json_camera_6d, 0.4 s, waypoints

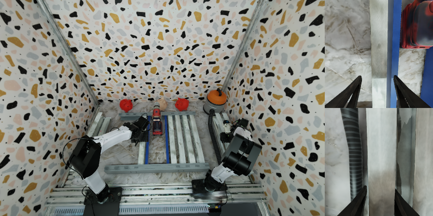R 442 218 908, 5 35 93, 100 -4 -4, 50. L -145 215 900, 4 39 92, 100 -6 -2, 67. Camera 891, -1 -67 -74
{"right": {"position": [0.442, 0.218, 0.908], "rotation": [-0.028, -0.935, 0.354, 0.998, -0.043, -0.035], "gripper": 0.050}, "left": {"position": [-0.145, 0.215, 0.900], "rotation": [-0.043, -0.918, 0.394, 0.998, -0.056, -0.020], "gripper": 0.067}}

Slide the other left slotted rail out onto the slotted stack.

{"right": {"position": [0.434, 0.175, 0.844], "rotation": [-0.002, -0.930, 0.367, 0.999, -0.021, -0.048], "gripper": 0.050}, "left": {"position": [-0.145, 0.215, 0.900], "rotation": [-0.043, -0.918, 0.395, 0.998, -0.055, -0.018], "gripper": 0.068}}
